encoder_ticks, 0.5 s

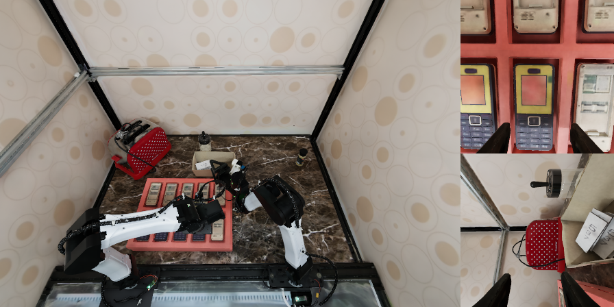R joints 36 119 49 70 -4 90, 422 14 138, 77 64 0, 0 0 -100, 55. L joints -65 90 63 -56 -16 -64, 165 58 92, 30 1 -95, -1 -100 -1, 61. Camera -129 -55 885, 64 -1 -77, -1 -100 0
2459,3405,2607,2846,2000,3070,55,1314,3075,2768,1409,1868,1322,61

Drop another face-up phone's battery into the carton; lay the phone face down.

2459,3405,2607,2846,2000,3070,56,1336,3048,2721,1451,1877,1355,61
